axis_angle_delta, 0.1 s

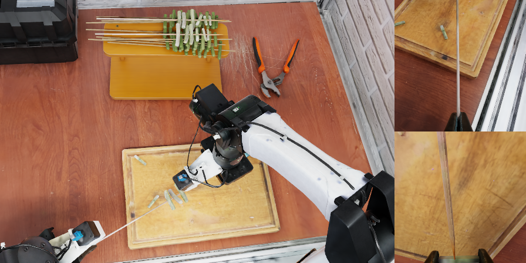R 246 -148 96, -2 -2 -100, 88 48 -3, 34. L 90 123 105, 35 -61 -71, -87 -49 -1, 1. Camera -4 -5 872, 40 -11 -91, -5 -99 10

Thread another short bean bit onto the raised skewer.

right position: -0.3 0.3 1.2; rotation: 0.55 -0.36 0.76 1.9; gripper: 3.1
left position: 0.0 0.0 0.0; rotation: -0.49 0.48 0.72 0.1; gripper: 0.0
